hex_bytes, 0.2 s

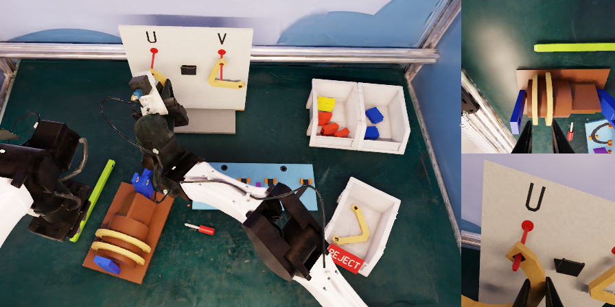R -123 664 528, 0 0 100, 96 -27 0, 13. L -270 707 228, 0 100 0, 28 0 96, 21. Camera 859, 3 88 48, 100 -3 0

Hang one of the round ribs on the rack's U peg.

7FF7FD845800800800FFF800800800800800800C80
